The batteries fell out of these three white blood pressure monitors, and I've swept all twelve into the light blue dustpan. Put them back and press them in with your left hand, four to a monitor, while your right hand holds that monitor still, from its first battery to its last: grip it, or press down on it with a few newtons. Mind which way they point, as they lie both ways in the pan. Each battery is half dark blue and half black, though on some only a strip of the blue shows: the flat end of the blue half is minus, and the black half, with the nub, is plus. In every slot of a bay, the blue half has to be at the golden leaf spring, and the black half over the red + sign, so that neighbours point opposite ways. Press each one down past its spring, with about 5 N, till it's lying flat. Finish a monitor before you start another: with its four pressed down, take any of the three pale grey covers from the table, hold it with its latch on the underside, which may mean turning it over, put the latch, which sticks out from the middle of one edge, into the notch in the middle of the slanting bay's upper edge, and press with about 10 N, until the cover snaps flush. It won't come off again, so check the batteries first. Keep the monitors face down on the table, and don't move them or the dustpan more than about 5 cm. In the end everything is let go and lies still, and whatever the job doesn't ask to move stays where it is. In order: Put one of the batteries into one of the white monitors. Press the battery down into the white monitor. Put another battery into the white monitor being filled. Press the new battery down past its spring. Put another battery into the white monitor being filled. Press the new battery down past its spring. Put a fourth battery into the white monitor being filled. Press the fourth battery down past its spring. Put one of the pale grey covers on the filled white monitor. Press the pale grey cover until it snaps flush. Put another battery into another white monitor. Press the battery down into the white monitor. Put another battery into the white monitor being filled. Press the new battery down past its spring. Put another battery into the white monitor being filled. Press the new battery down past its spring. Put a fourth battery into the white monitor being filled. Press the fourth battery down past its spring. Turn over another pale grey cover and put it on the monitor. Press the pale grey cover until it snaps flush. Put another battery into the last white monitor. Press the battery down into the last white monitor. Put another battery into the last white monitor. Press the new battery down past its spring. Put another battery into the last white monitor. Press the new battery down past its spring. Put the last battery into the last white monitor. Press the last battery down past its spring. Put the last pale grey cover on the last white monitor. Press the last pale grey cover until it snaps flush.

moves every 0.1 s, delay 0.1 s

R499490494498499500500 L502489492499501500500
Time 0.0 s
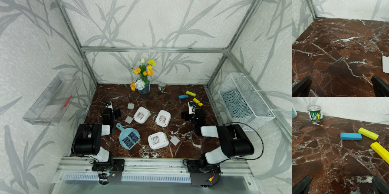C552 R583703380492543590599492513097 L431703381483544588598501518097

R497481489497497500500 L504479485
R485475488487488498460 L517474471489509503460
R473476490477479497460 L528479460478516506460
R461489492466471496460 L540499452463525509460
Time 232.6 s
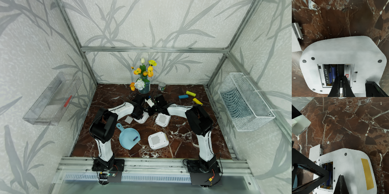C552 R496708380425561524555538574000 L489713373520594528550466579006

R504513498498501497500
R504513498498501497500
R504513498498501497500 L501502500
R504513498498501497500 L501505500499500501500
R504513498498501497500 L500509500498500502500
R504513498498501497500 L500513499497500502500
R504513498498501497500 L500513499497500502500
R504513498498501497500 L501512500497500502500
R504513498498501497500 L501512500497500502500
R504513498498501497500 L501512499497500502500
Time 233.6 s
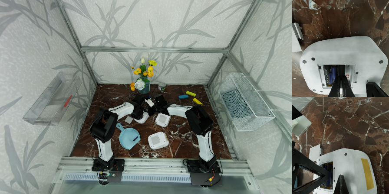C552 R496708380425561524555538574000 L489713373520594528550466580006

R504513498498501497500 L501511499497500502500
R504513498498501497500 L500511499497500502500
R504513498498501497500 L500511499
R504513498498501497500 L500511499
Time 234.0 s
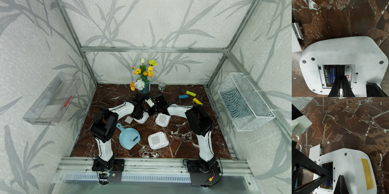C552 R496708380425561524555538574000 L489713373520594527550467580006

R504513498498501497500 L500511499
R504513498498501497500 L500511499
R504513498498501497500 L500511499
R504513498498501497500 L500511499
R504513498498501497500 L500511499
R504513498498501497500 L497512501
R504513498498501497500 L494512503
R504513498498501497500 L492512505
R504513498498501497500 L489512506
R504513498498501497500 L489512507
R504513498498501497500 L489511506500500503500
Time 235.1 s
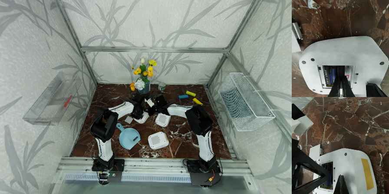C552 R496708380425561524555538574000 L489713373522594525550467580006

R504513498498501497500 L490511506500499504500
R504513498498501497500 L489511506500499504500
R504513498498501497500 L489511506500499504500
R504513498498501497500 L490511506500499504500
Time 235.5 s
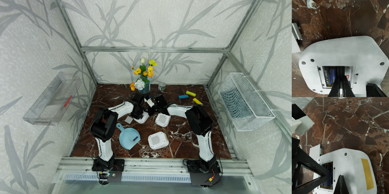C552 R496708380425561524555538574000 L489713373523594525550467580006

R504513498498501497500 L490511506500498505500
R504513498498501497500 L492511504501498505500
R504513498498501497500 L495511503501498505500
R504513498498501497500 L497511501501498505500
R504513498498501497500 L497511501501498505500
R504513498498501497500 L497511501501498505500
R504513498498501497500 L497511501500499504500
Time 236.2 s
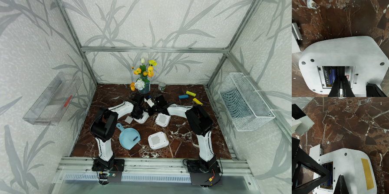C552 R496708380425561524555538574000 L489713373522594525550467580006

R504513498498501497500 L497511501500499504500
R504513498498501497500 L497511501500499504500
R504513498498501497500 L497511501500499504500
R504513498498501497500 L497511501500499503500
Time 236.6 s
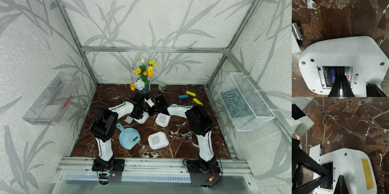C552 R496708380425561524555538574000 L489713373522594525550467580006

R504513498498501497500 L497511501500499503500
R504513498498501497500 L497511501500499503500
R504513498498501497500 L497510501500499503500
R504513498498501497500 L497510501500499503500
R504513498498501497500 L497510501500499503500
R504513498498501497500 L497511501500499503500
R504513498498501497500 L497510501500499503500
R504513498498501497500 L501510503500499503500
R504513498498501497500 L504511504500499503500
R504513498498501497500 L504510504500499503500
R504513498498501497500 L504507506
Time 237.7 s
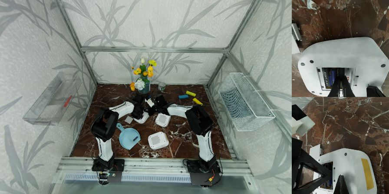C552 R496708380425561524555538574000 L489714373520595525550468580006

R504513498498501497500 L505506509
R504513498498501497500 L505506509
R504513498498501497500 L505506508
R504513498498501497500 L505506508
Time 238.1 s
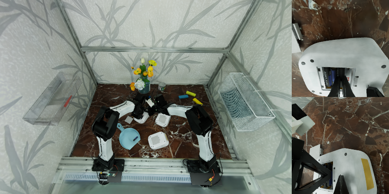C552 R496708380425561524555538574000 L489714373519595523550470581006

R504513498498501497500 L505506509
R504513498498501497500 L505506509
R504513498498501497500 L505506509
R504513498498501497500 L506506509
R504513498498501497500 L504507506
R504513498498501497500 L502508504
R504513498498501497500 L501509502
R504513498498501497500 L501510502
R504513498498501497500 L501509502
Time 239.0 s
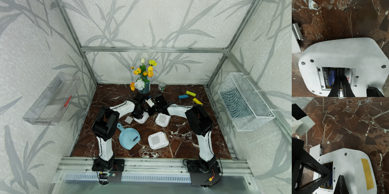C552 R496708380425561524555538574000 L489714373519595523550470581006

R504513498498501497500 L501509502
R504513498498501497500 L502509502
R504513498498501497500 L502509502
R504513498498501497500 L501509502
R504513498498501497500 L501509502
R504513498498501497500 L501510502
R504513498498501497500 L502510502
R504513498498501497500 L501510502
R504513498498501497500 L501509502
R504513498498501497500 L501509502
R504513498498501497500 L502509501
R504513498498501497500 L499497498
R504513498498501497500 L497485495
R504513498498501497500 L493469485501507503513
R504513498498501497500 L489454474501514505513
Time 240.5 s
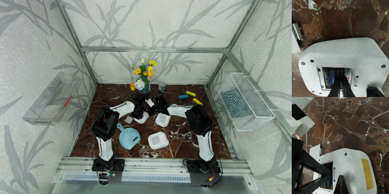C552 R496708380425561524555538574000 L489714373518595524550470581009

R504513498498501497500 L489456463501530508507
R504513498498501497500 L491466457501543512500
R504513498498501497500 L492483451499553515500
R504513498498501497500 L492495445497558517500
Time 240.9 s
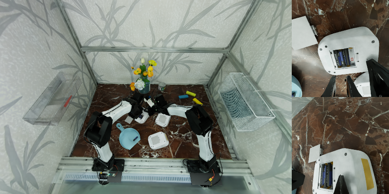C552 R496708380425561524555538574000 L486703366517596522571472565018

R504513498498501497500 L490497444497561516500
R504513498498501497500 L490494447498562514500
R504513498498501497500 L491494450498563512500
R504513498498501497500 L491496451498563512500
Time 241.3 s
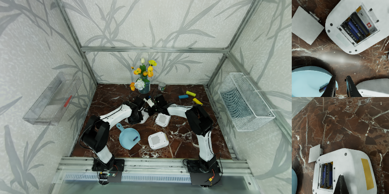C552 R496708380425561524555538574000 L484705351511599510598488517018

R504513498498501497500 L491499450497563511500
R504513498498501497500 L490500450496563510500
R504513498498501497500 L492510456496555508500
R504513498498501497500 L494519461496548506500
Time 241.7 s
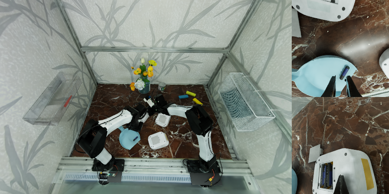C552 R496708380425561524555538574000 L482707336503600502592498460018

R504513498498501497500 L498523473497533504500
R504513498498501497500 L503521486500520500500
R504513498498501497500 L507514497502511498500
R504513498498501497500 L507511499501506497500
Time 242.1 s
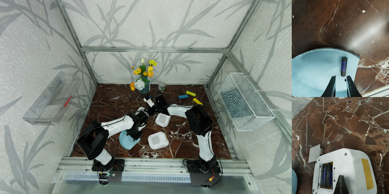C552 R496708380425561524555538574000 L480714328497600497576500434018

R504513498498501497500 L506505499501505498500
R504513498498501497500 L505501498500504498500
R504513498498501497500 L503499497500503498500
R504513498498501497500 L502498496499503499500
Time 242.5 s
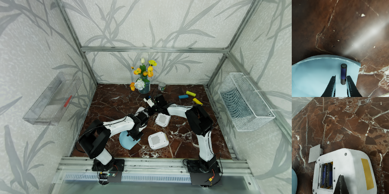C552 R496708380425561524555538574000 L481717329498600499573501432018

R504513498498501497500 L501498495499503499500
R504513498498501497500 L501498495499503499500
R504513498498501497500 L501498495
R504513498498501497500 L501498496
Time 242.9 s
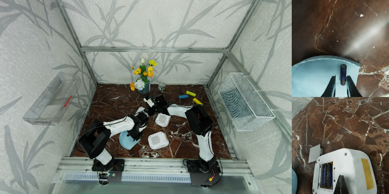C552 R496708380425561524555538574000 L481717328498600499573501431018

R504513498498501497500 L501497497
R504513498498501497500 L501497498
R504513498498501497500 L501497499
R504513498498501497500 L501498499
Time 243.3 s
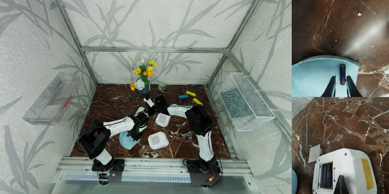C552 R496708380425561524555538574000 L481717328498600500571501430018

R504513498498501497500
R504513498498501497500
R504513498498501497500
R504513498498501497500 L500500498
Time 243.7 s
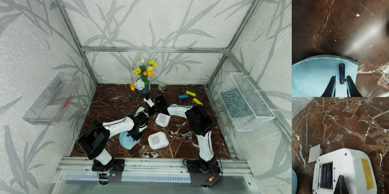C552 R496708380425561524555538574000 L481717328499600500571501430018

R504513498498501497500 L499501498500499500500
R504513498498501497500 L499505498
R504513498498501497500 L500510499
R504513498498501497500 L501511501
R504513498498501497500 L502512503
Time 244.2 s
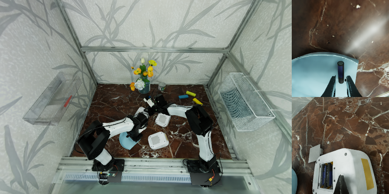C552 R496708380425561524555538574000 L480718326498600498571500430018

R504513498498501497500 L503509504
R504513498498501497500 L503507504
R504513498498501497500 L502506503
R504513498498501497500 L502506503
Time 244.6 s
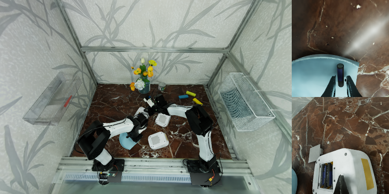C552 R496708380425561524555538574000 L480719326499600499571500430018

R504513498498501497500 L501506502
R504513498498501497500 L501506502
R504513498498501497500 L501504502
R504513498498501497500 L501502502
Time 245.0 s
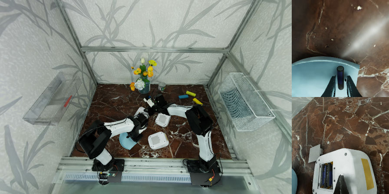C552 R496708380425561524555538574000 L481720327499600499571500430018

R504513498498501497500
R504513498498501497500
R504513498498501497500
R504513498498501497500
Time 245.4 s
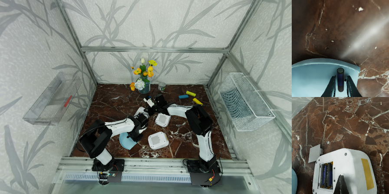C552 R496708380425561524555538574000 L481721327499600499572500430019

R504513498498501497500
R504513498498501497500 L500500501500500500482
R504513498498501497500 L500500501500500500482
R504513498498501497500 L500499501500500500491
R504513498498501497500 L500499501500500500491
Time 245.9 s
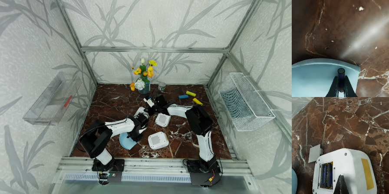C552 R496708380425561524555538574000 L481721327499600499572500430010

R504513498498501497500 L500499500500500500491
R504513498498501497500 L501487500
R504513498498501497500 L501475500
R504513498498501497500 L501455504501497499491
R504513498498501497500 L500440504501494499491
R504513498498501497500 L501445515502479496507
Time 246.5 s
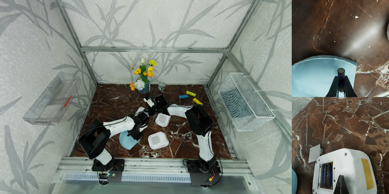C552 R496708380425561524555538574000 L483714329499600500572500431010

R504513498498501497500 L499458524502465495500
R504513498498501497500 L497479531500453493500
R504513498498501497500 L500490536500448492500
R504513498498501497500 L505497539501446490500
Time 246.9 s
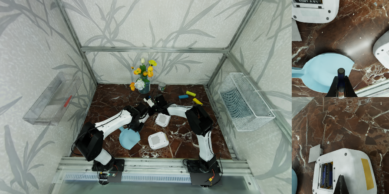C552 R496708380425561524555538574000 L484701338505600505590498457010

R504513498498501497500 L509498544503444488500
R504513498498501497500 L512497548504443485500
R504513498498501497500 L513497552505443483500
R504513498498501497500 L512498553504443482500
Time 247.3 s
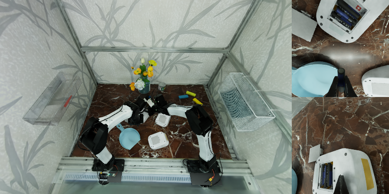C552 R496708380425561524555538574000 L485702349510599510599489509010

R504513498498501497500 L512499553504443482500
R504513498498501497500 L512502554504444481500
R504513498498501497500 L512504554504446481500
R504513498498501497500 L507509547504457484500
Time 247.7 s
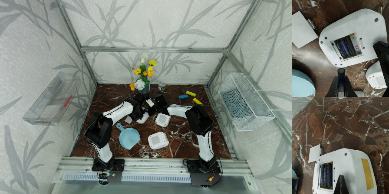C552 R496708380425561524555538574000 L488704363516597519577476558010

R504513498498501497500 L504513541504468488500
R504513498498501497500 L502510529504481492500
R504513498498501497500 L502507520504489495500
R504513498498501497500 L501503513504494496500
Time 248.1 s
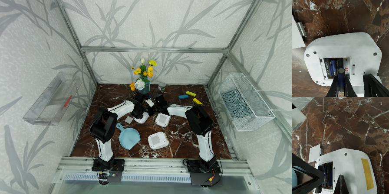C552 R496708380425561524555538574000 L489710372519595525554469578010

R504513498498501497500 L500503510503497498500
R504513498498501497500 L498505506502498499500
R504513498498501497500 L496507504
R504513498498501497500 L496506503
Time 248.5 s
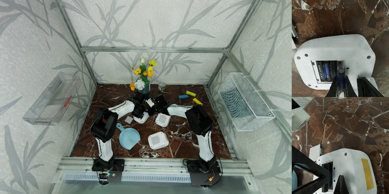C552 R496708380425561524555538574000 L490710375520594528551466579010

R504513498498501497500 L496505502
R504513498498501497500 L495505502
R504513498498501497500 L495505501
R504513498498501497500 L495505501
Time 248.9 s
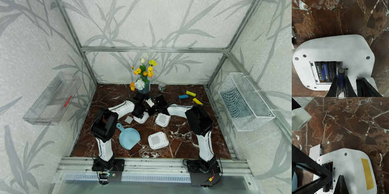C552 R496708380425561524555538574000 L491710375521594528551465579010

R504513498498501497500 L496504501
R504513498498501497500 L498502502
R504513498498501497500
R504513498498501497500
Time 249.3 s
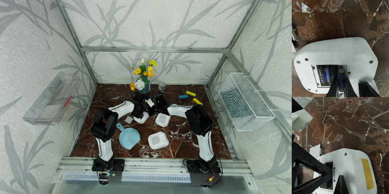C552 R496708380425561524555538574000 L490711375520594528550465579010

R504513498498501497500
R504513498498501497500
R504513498498501497500
R504513498498501497500
R504513498498501497500 L499500500500500500514
R504513498498501497500 L499500499500500500505
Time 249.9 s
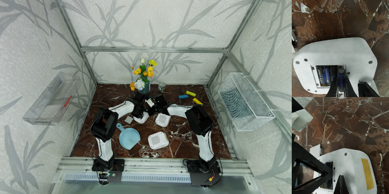C552 R496708380425561524555538574000 L490711375520594528550465579012

R504513498498501497500
R504513498498501497500
R504513498498501497500
R504513498498501497500
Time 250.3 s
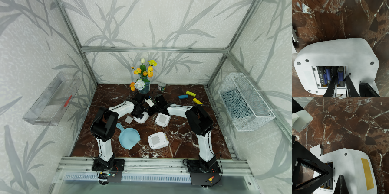C552 R496708380425561524555538574000 L489712375520594528550466579015

R504513498498501497500
R504513498498501497500
R504513498498501497500
R504513498498501497500 L500499500500500500490
R504513498498501497500 L500499500500500500490
R504513498498501497500
R504513498498501497500 L500499500500500500505
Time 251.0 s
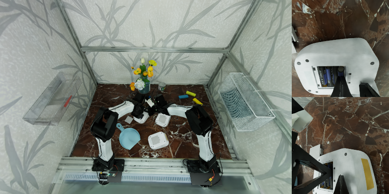C552 R496708380425561524555538574000 L489712375520594528550466579001

R504513498498501497500 L500499500500500500505
R504513498498501497500 L500499500500500500505
R504513498498501497500 L500502500499500500505
R504513498498501497500 L500505500499500501505
R504513498498501497500 L500510500498500501500
R504513498498501497500 L500514499496500502500
R504513498498501497500 L500514499497500502500
R504513498498501497500 L500513499497500502500
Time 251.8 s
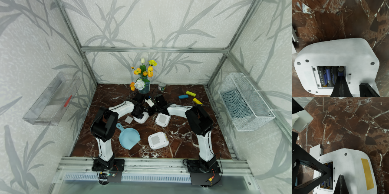C552 R496708380425561524555538574000 L489712375520594528550466579001

R504513498498501497500 L500513499497500502500
R504513498498501497500 L500513499497500502500
R504513498498501497500 L500513499497500502500
R504513498498501497500 L500513499497500502500
R504513498498501497500 L500512499497500502500
R504513498498501497500 L500511498497500501500
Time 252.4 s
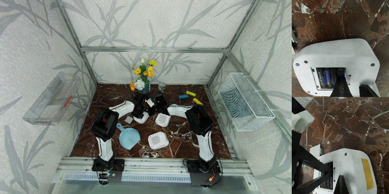C552 R496708380425561524555538574000 L490712376520594528550466580002

R504513498498501497500 L499509497
R504513498498501497500 L499509497
R504513498498501497500 L499509497
R504513498498501497500 L499509497
R504513498498501497500 L499509497
R504513498498501497500 L499509497
R504513498498501497500 L499509497
R504513498498501497500 L499509497
R504513498498501497500 L499509497
R504513498498501497500 L499509497
R504513498498501497500 L498496495498500501505
R504513498498501497500 L497484493498500501505
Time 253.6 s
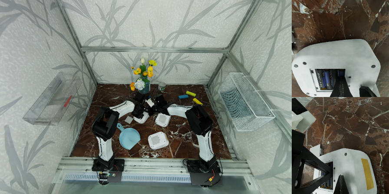C552 R496708380425561524555538574000 L490713376520594527550467580002

R504501498498501497500 L493469491497506504540
R504490498498501497500 L490453490498511506540
R505471499498501497500 L484457493500526510540
R506451500498502498500 L477468491500539513528
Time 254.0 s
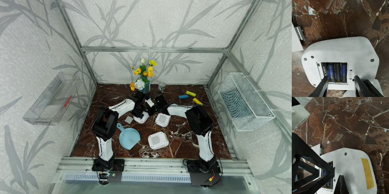C552 R497708380425562523556539573000 L488708374517596522556472578047

R522443515501506499500 L469481486498549516518
R535434533505510503500 L467487484497555517505
R542441548510512506500 L468489484496559515500
R542450554513513508500 L469492484496561514500
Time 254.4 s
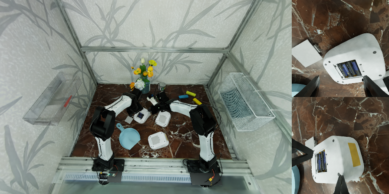C552 R508708382435573521567541562000 L480705372511599513586484549070

R523454545516507510500 L470498487494562512500
R507457537517503512500 L472505489493562511500
R490456526517498512500 L475513494492560509500
R482454522518496512500 L478518496492558508500
